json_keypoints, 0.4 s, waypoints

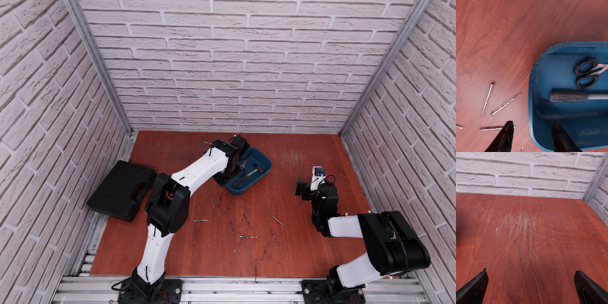R 389 -298 93, 93 -9 -35, -7 -99 9, 89. L 386 65 104, 24 4 -97, 64 -76 12, 39. Camera -106 74 887, 63 -2 -78, 0 -100 3
{"right": {"points": [277.0, -287.0, 134.8, 392.6, -244.0, 88.3, 385.5, -352.4, 98.2]}, "left": {"points": [357.3, 59.6, 220.6, 404.7, 42.4, 107.8, 366.8, 87.0, 100.5]}}

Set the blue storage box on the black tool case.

{"right": {"points": [277.1, -287.0, 134.9, 392.7, -244.0, 88.5, 385.5, -352.3, 98.4]}, "left": {"points": [366.2, 58.9, 161.2, 413.9, 39.9, 48.7, 376.5, 85.9, 41.0]}}
